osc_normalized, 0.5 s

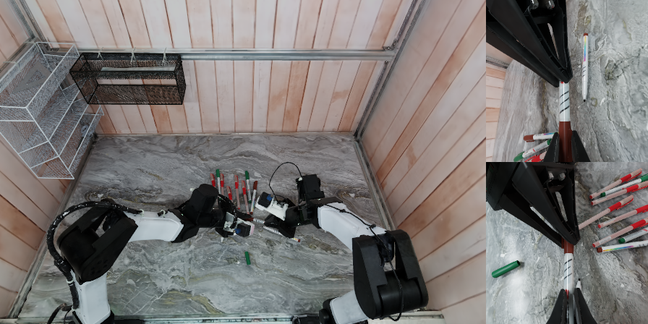R 286 -150 79, 22 66 -72, 95 -33 -1, 9. L 305 -82 71, 24 -84 -49, -70 20 -68, 12. Camera -129 -61 878, 64 -1 -77, -2 -100 0

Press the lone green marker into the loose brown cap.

[0.002, -0.003, -0.001, 0.000, 0.000, 0.000, 0.89, -0.001, -0.006, 0.002, -0.003, -0.003, 0.001, 0.83]
